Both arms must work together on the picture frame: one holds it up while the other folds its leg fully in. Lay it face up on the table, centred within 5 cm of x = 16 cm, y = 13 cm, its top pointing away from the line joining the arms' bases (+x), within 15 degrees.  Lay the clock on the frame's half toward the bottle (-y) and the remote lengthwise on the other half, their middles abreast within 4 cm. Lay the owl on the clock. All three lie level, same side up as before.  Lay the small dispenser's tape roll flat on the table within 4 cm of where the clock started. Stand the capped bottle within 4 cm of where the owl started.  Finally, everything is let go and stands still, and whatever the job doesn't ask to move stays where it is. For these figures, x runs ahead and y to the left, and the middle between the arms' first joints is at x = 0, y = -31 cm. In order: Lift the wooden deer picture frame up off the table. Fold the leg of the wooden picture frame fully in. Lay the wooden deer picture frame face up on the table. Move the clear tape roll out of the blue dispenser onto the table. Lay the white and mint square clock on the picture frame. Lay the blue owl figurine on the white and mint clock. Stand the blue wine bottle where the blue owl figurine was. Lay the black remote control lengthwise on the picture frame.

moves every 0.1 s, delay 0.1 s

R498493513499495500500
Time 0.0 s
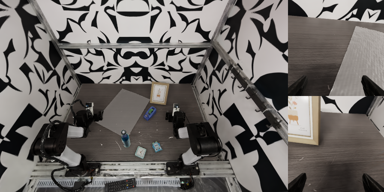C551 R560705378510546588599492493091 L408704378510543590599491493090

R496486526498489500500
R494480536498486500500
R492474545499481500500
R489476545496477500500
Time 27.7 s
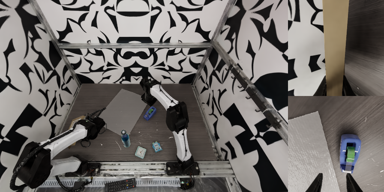C551 R508692386498598518576513437037 L389695324421558520559580502020

R520524480488500490500 L480506465491492514490
R520524480488500490500 L482508468491495513490
R519524480488500490500 L484507472491496512490
R519524481488500490500 L486505478492498511490
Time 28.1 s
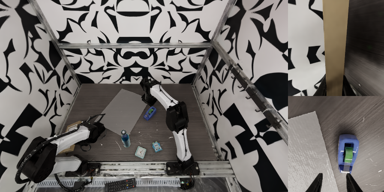C551 R509693385499599517576511436037 L386700317417554512555583505020

R518523481489500491500 L488503482492499510490
R517522482489500491500 L489501484492500509490
R517520482490500491500 L489500484492501509490
R517520482490500491500 L489501484492501509490
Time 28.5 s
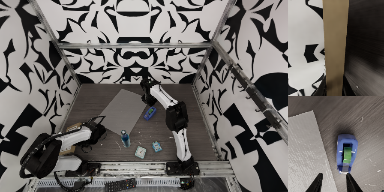C551 R510694385501599515576509436037 L385703316416553510554584506020

R515518484491500493500 L490503484492500508490
R511512489493500495500 L491503485493500507490
R506505494497500497500 L492501485494499506490
R502500498 L492500485495499506490
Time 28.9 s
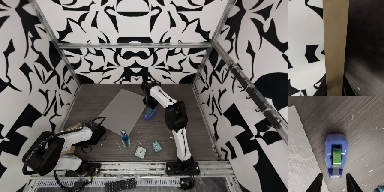C551 R513699381507599507577499436037 L385704316415551510552586503020

L493500485495499505490
R498498500 L493499485495499505490
R498498500 L493499485495499505490
R498498500 L493499487495498504490
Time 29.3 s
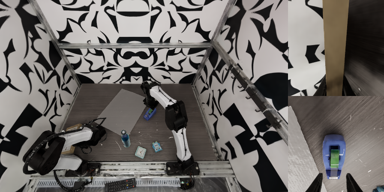C551 R514699381508599507577498436037 L384704315414550510550586503020

R499498500 L495498489495498503490
R499498500 L496497492496499502490
R499498501 L497497494496500502490
R499498501 L497497495496500502490
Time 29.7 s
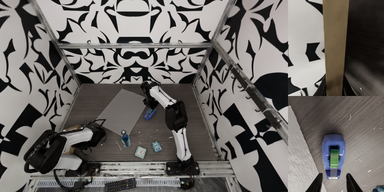C551 R514699381508599507577498436037 L383705313413549509549587503020

R499497501 L498496497496501502490
R499497501 L498496498497501502490
R499497501 L498496500498501502490
R499498501 L499497500
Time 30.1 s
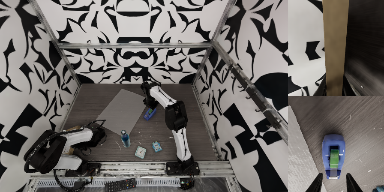C551 R514699381508599507577498436037 L383705312413549507549587502020

R499497501 L499497501
R499497501 L500497502
R500498501 L499498502
R499498501 L500498503
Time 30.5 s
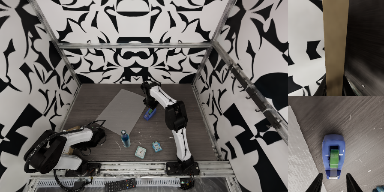C551 R514699381508599507577498436037 L383705312413549506549587501020

R499498501 L500498503
R499498501 L500498503
R500498501 L500498503
R500498501 L500498503
R499498501 L500499503
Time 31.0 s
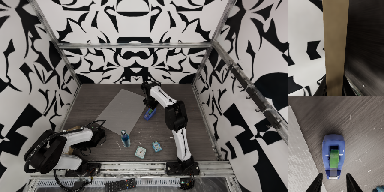C551 R514699381508599507577498436037 L383704312413548506548587500020

R499498501 L500499502
R499498501 L500499502
R499498501 L500499502
R500498501
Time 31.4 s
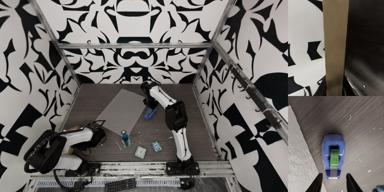C551 R514699381508599507577498436037 L383704312412548507548588500020

R499498501
R499498501
R499498500
hold
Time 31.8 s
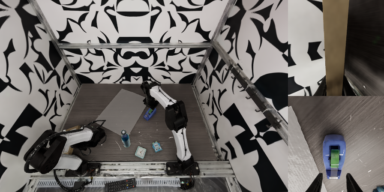C551 R514699381508599507577498436037 L383704312412548507548588500020

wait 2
L501504500
L501507500
L501506500500500500538
L500506499500500500538
L500505498500500500529
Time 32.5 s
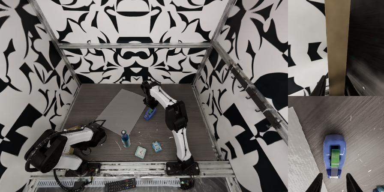C551 R514699381508599508577499436037 L383704313412547508547588500042

R501502499 L500506496
R501502499 L501507495
L501508495499498497500
R501511500 L506517495498498492500
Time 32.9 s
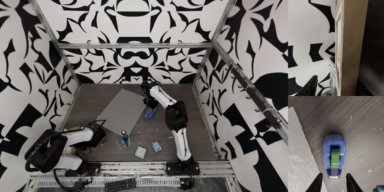C551 R514699381508599508577499436037 L383704314411546509546589500057

R501520500499501500500 L512526495498498488500
R501523501 L519529495498498483500
R500521503500502501500 L525528496497499481500
R499517505 L531522496497498479500
